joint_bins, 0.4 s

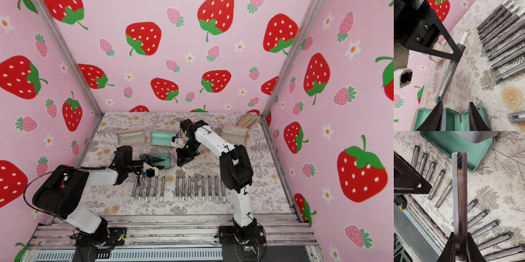R joints 32 117 100 -72 -30 -4, 294 -26 118, -24 44 -86, 52 -70 -50, 14. L joints -18 93 32 32 52 77, 299 68 111, 27 -92 -29, -64 5 -76, 33. Camera -148 -78 893, 65 -3 -76, -2 -100 3

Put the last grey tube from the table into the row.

134 121 126 144 145 195 0 117 127 104 177 98 61 90
